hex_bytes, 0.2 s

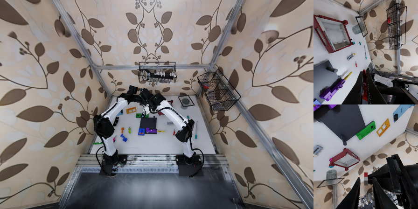R -68 603 492, -16 81 57, -81 -44 40, 26. L -63 616 541, 89 45 10, 46 -85 -25, 8. Camera 896, -2 77 64, 100 2 0

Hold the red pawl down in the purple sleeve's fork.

7FA8057F3800800800B6D800800800800800800FFF
